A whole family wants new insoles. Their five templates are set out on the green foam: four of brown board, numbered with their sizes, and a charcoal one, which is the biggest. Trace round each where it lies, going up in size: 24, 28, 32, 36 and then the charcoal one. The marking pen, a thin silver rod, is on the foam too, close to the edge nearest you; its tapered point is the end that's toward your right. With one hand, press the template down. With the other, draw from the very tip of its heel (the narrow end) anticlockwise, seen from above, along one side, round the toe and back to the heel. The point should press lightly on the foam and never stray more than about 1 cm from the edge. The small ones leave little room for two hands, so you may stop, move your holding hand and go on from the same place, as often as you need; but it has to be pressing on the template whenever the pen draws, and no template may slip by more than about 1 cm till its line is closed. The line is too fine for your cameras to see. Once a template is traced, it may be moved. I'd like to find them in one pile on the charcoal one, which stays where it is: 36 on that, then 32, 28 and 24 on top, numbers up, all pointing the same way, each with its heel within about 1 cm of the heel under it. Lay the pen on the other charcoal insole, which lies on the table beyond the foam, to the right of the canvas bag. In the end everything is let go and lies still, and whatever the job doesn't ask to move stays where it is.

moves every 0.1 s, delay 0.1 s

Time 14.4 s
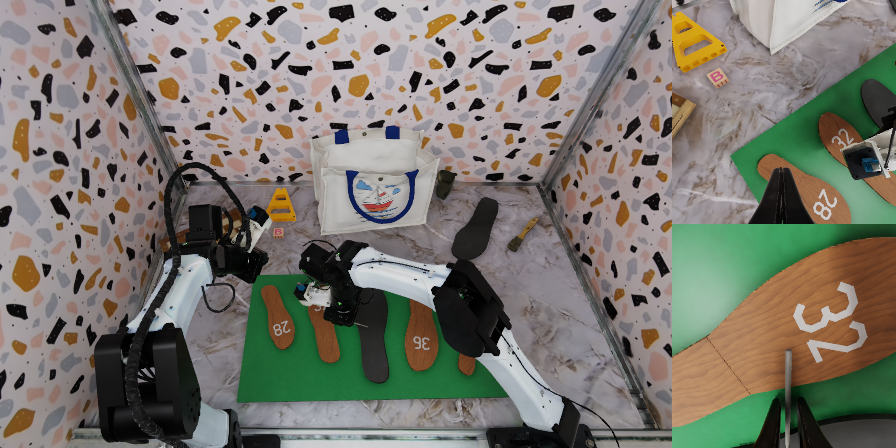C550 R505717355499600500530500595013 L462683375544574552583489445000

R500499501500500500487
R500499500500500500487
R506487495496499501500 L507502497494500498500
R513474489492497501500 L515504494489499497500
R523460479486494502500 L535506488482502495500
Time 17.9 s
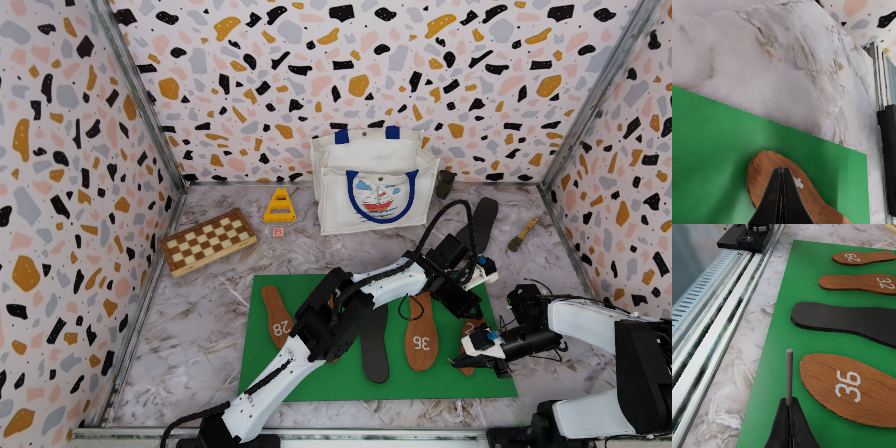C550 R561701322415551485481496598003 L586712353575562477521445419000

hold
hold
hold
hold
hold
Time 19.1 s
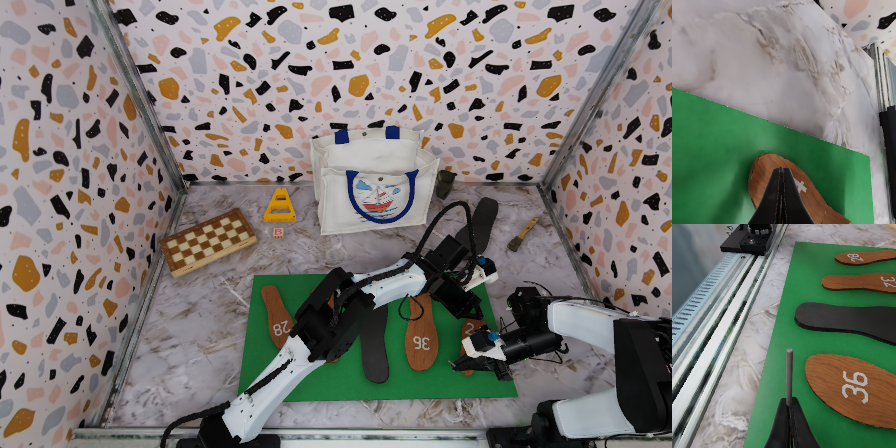C550 R561702321415550484481499598003 L586713353575562478520446418000

R502510502500500498498 L481544495496497513500
R502509502 L476553493495496517500
R502510502 L472557491494496519500
R504513500500499496498 L469559490494496521500
R506516499500499495498 L466564488493495523500
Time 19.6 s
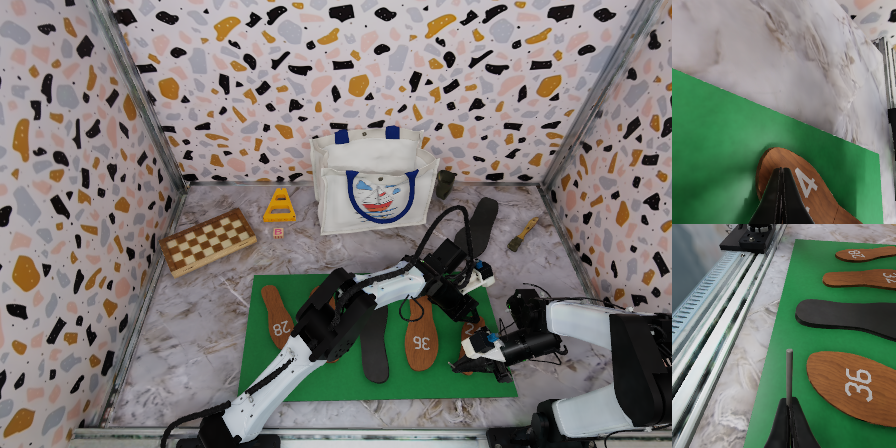C550 R562703321415549484481500598003 L585716353574563477522445419000

R508514496500499493498 L466563488493496522500
R511511493501499492498 L467563489493496522500
R512509494502500493498 L467563490493496522500
R513507494502502493498 L467563489493496522500
R514506498502503495498 L467562488493496522500
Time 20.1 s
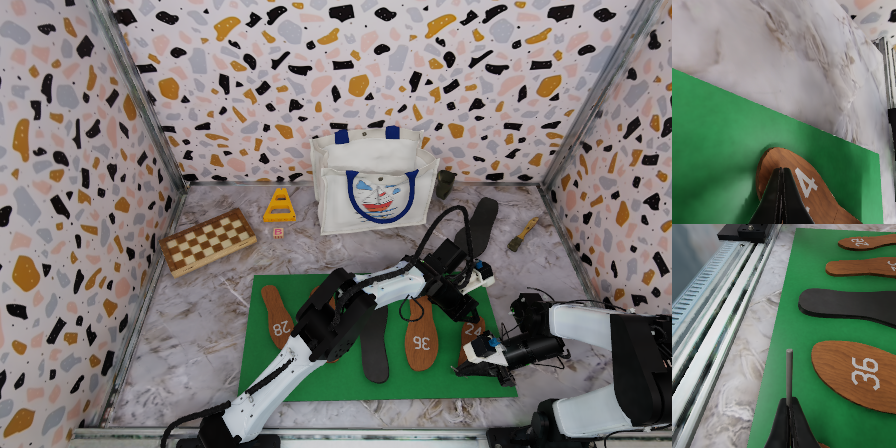C550 R564706320416553486483500599003 L585716353574563477522445420000

R516506502501504495498 L467563488493496522500
R515504512502507497498 L467563488493496522500
R514503519502508498498 L467563489493496522500
R512501525502509500498 L467563489493496522500
R512500530503510502498 L467563489493496522500
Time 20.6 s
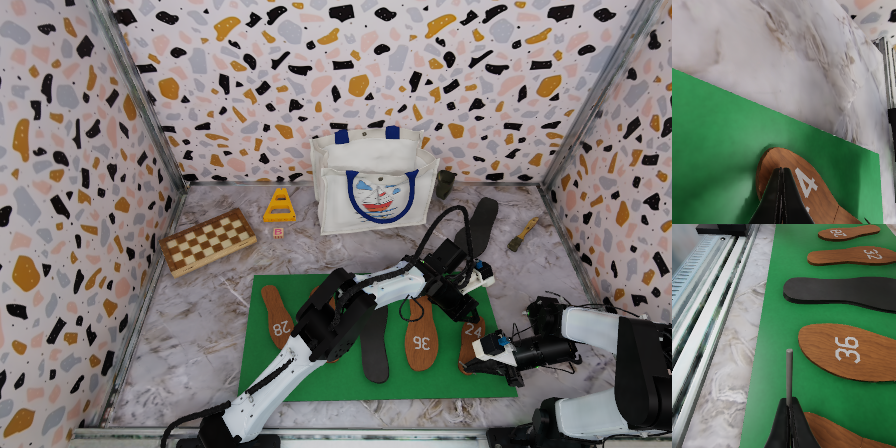C550 R569706323416554496494498600003 L585716353574563477522445420000

R512499535503512504498 L467563488493496522500
R513498537503513506498 L467562488493496522500
R512498536503512506498 L467563488493496522500
R512498535503510506498 L467563488493496522500
R511500528502508504498 L467563489493496522500
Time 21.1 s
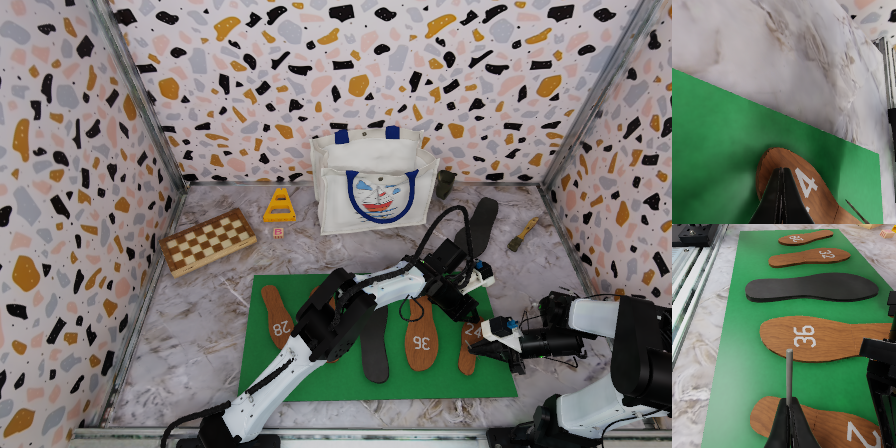C550 R574705333413548509509497600003 L585716353574563477522445420000

R510500524502507503498 L467563488493496522500
R507500515501504501498 L467562488493496522500
R504498509 L467563488493496522500
R500492505499502503498 L467563489493496522500
R497486502496502506498 L467562489493496522500
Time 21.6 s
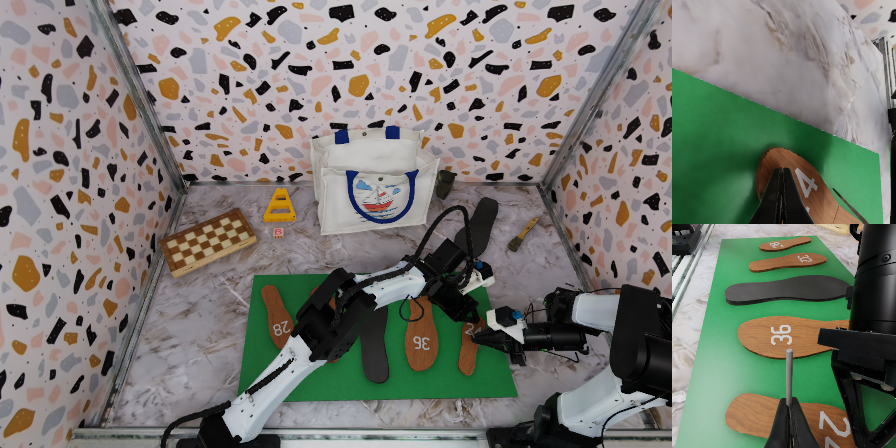C550 R576705338412545515515497599003 L585716353574563477522445420000

R497479501497502505498 L487518496499498508500
R498474500498501503498 L508474503504501493500
R500478499498500501498 L508468503504501493500
R500483497496499501498 L508463505505501492500
R502488494490500503498 L502461500503501495500
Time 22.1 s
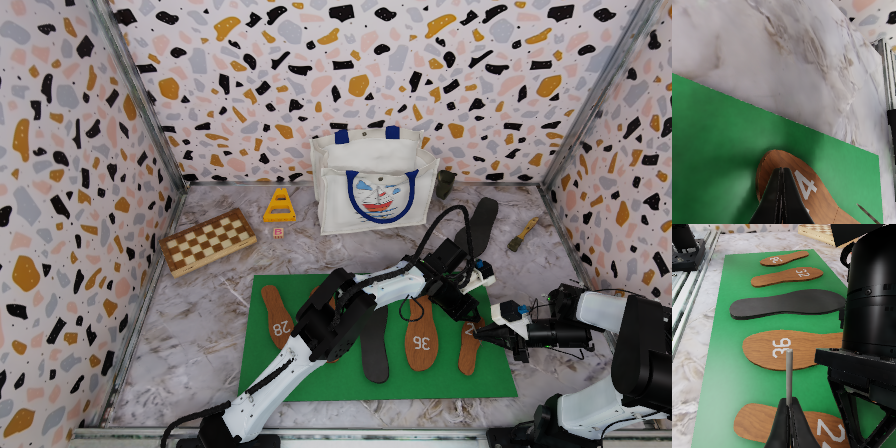C550 R575698337411542515516499599003 L586715354575562478521446419000

R505488492487500504498 L497460494501501497500
R509484491479500505498 L487459486501503500500
R512481489471499506498 L478459480502504503500
R517485485465496504498 L464468476511509509500
R521490480461492502498 L455479475520514514500
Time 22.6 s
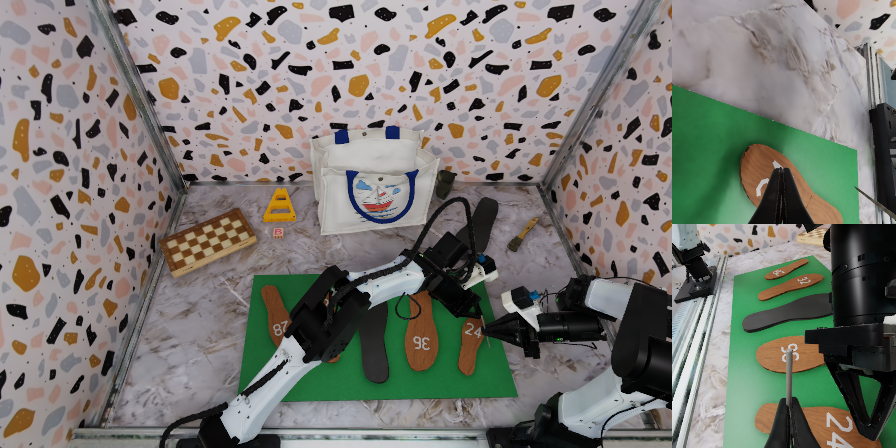C550 R579692337408539510519519596003 L583707351574563477520446418000

R520496481463488500498 L453485476535519514500
R519499483466485499498 L455487477545522513500
R507501493478488500498 L469486478553522506500
R497501500487492502498 L485482484558521499500
R484497504496497505498 L499484486556517492500
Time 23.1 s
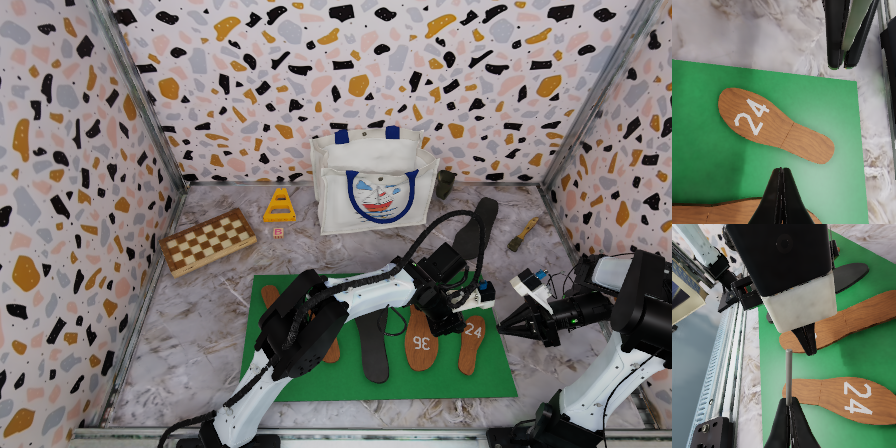C550 R586692337408537491511549586003 L569704339561578490503485401000

R475496509503500506498 L509485487553514487500
R473499511506503506498 L513492490545510486500
R473505511508505505498 L515496493539507486500
R478511507506505503498 L515495500533504487500
R482516505504503502498 L513493505529503488500
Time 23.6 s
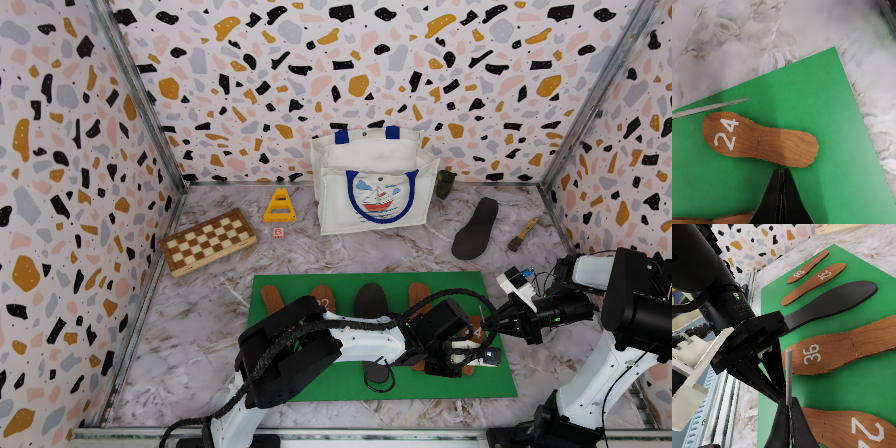C550 R577692339405531492508547588003 L570709328568572514482535408000

R493523505502502499498 L512497506521501491500
R502527506501501497498 L509508504515500494500
R505525506499501497498 L504512502509499498500
R505522504498500498498 L498513500506499500500
R503515501498499498498 L496506502504499501500
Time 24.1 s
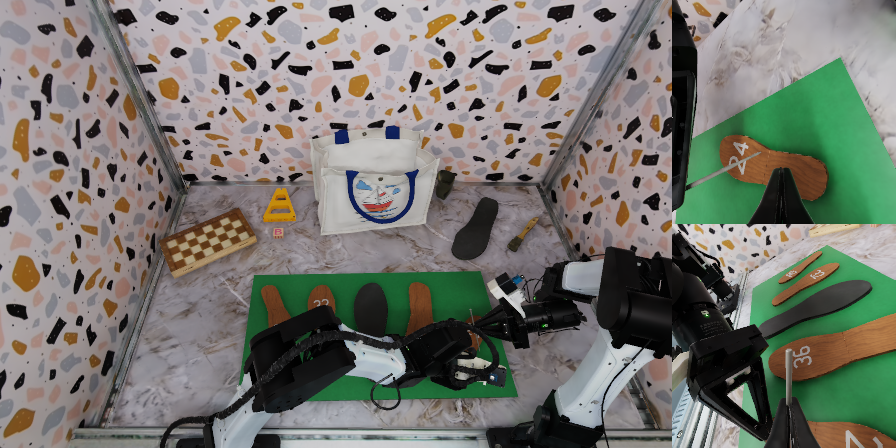C550 R574698340405531495510544589003 L575711327575562524483553417000

R502511499498499498498 L496502503504499500500
R502509499498499498498 L495503502503498501500
R501508498498499498498 L495503502503498501500
R501507498497499498498 L494504502502498501500
R501507497497498498498 L495504501
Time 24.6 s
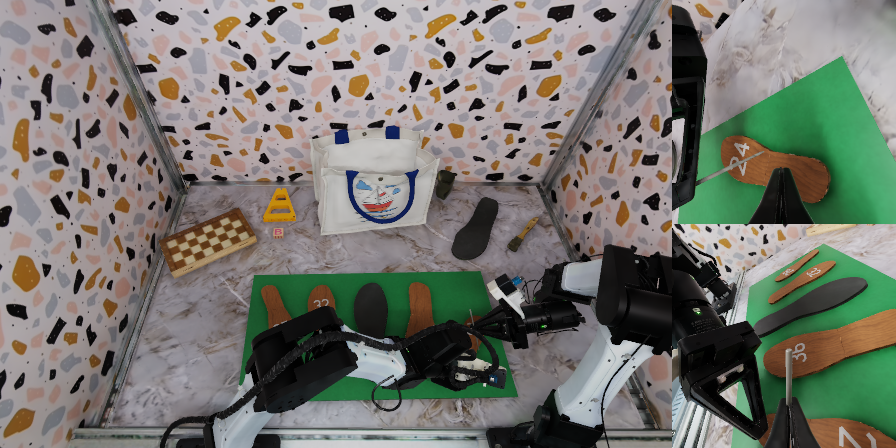C550 R575700341405531496511543590003 L575711328575561525483555418000

R501506497497498498498 L496502500
R501505498
R501503499 L500498500
L500498500
L501497500
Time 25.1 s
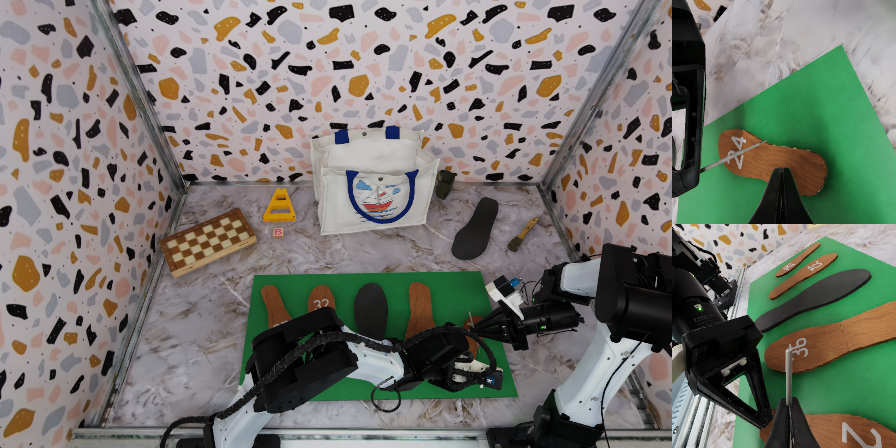C550 R575702340406533494510546588003 L573712328574562527484555418000

L500498499
L500498499
L500498500
L500498500
L500498500
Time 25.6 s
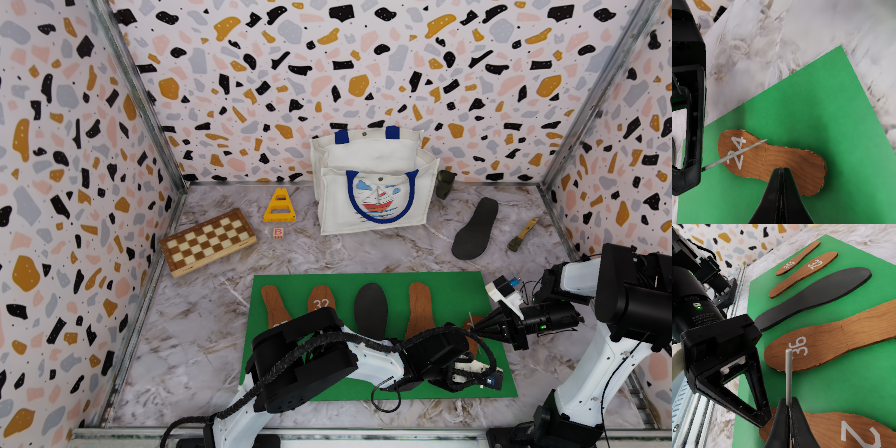C550 R575702340406533494510546588003 L573712328574562527484555418000

L500498500
L500498500
R499501500 L500502499500501501500
R499503500 L499506498
R499505500 L498510498500501502500
R500506501 L498513498499501503500
R500506501 L497516498499501503500
R501505501 L496518497498500504500
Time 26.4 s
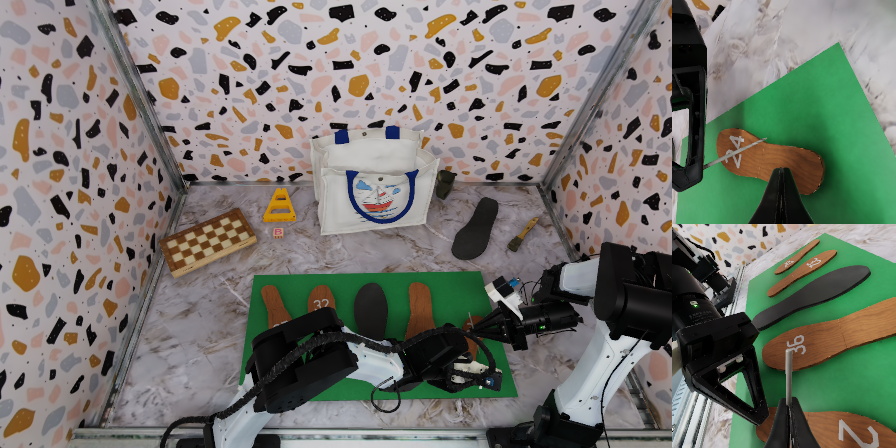C550 R575703341406533494510546588003 L573713328574562527483556419000

R501505501500501500498 L487532494496500509500
R501505501 L479544491495500515500
R500506501 L471555488493500519500
R500506501 L465559486492500522500
R502509501503500498498 L463560486491500523500
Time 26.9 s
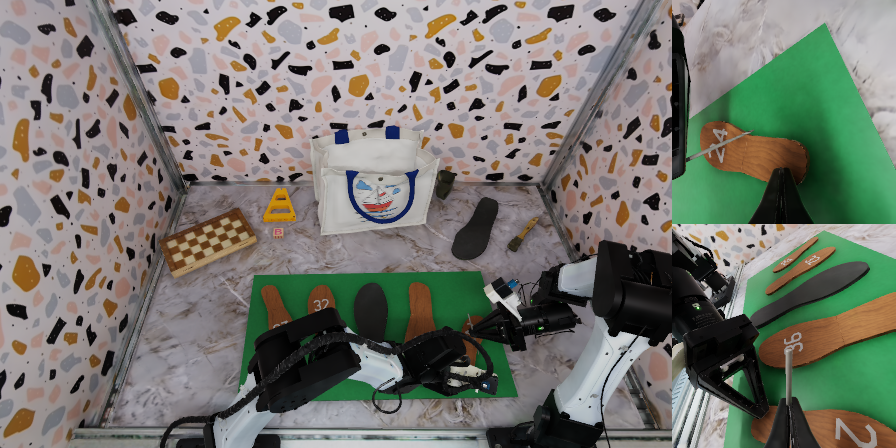C550 R575705341406533494510546588003 L571717327571565526481554418000

R504512501505499496498 L458565484491500525500
R507509510506502497498 L459564484491500525500
R509505517505506498498 L459564484491500524500
R516505525506509499498 L459563485491500524500
R522504530507512499498 L459563485491500524500
